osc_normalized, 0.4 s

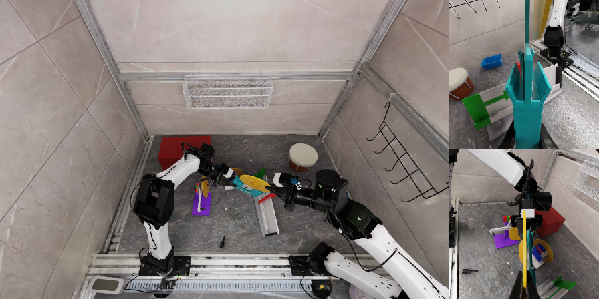R 186 -90 336, 46 82 -34, 88 -41 22, 3. L 278 18 203, -33 -90 -28, -89 39 -21, 17. Camera -116 60 901, 64 0 -77, 0 -100 0

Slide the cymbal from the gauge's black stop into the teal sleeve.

[0.051, -0.026, -0.020, -0.013, 0.014, -0.046, 1.00, 0.000, 0.000, 0.000, 0.000, 0.000, 0.000, 1.00]
